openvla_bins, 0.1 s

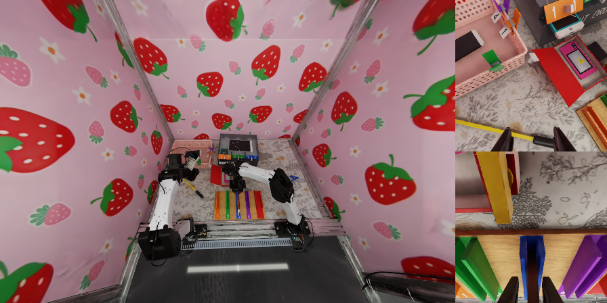R 65 276 861, 3 79 61, 100 -2 -2, 25. L -200 121 786, 30 5 95, 88 37 -30, 40. Camera 893, 0 -63 -77

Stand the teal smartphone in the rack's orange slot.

128 124 125 130 126 131 72 128 128 128 128 128 128 109
